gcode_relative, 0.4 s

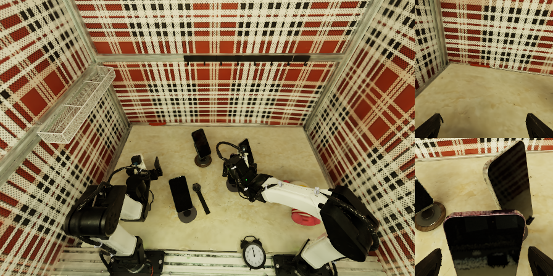R 358 -85 143, 82 0 -57, -2 -100 -4, 89. L 367 329 147, 99 14 -8, 15 -99 7, 89. Camera -101 31 841, 66 3 -75, 3 -100 -1

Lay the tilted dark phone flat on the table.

T1 G91 G1 X0.2 Y0.4 Z0.0 A0.1 B0.1 C-0.1 S89.2
